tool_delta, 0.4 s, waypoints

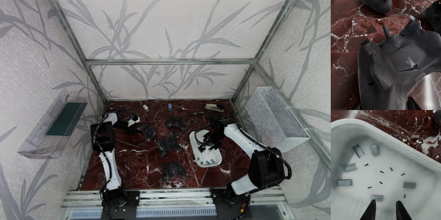R 263 812 347, -22 97 -6, -59 -9 80, 24. L -194 869 504, 80 59 9, 20 -12 -97, 51. Camera 912, 0 79 62, 100 0 0

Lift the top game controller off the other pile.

R481498543505493494501 L484488506503499503461
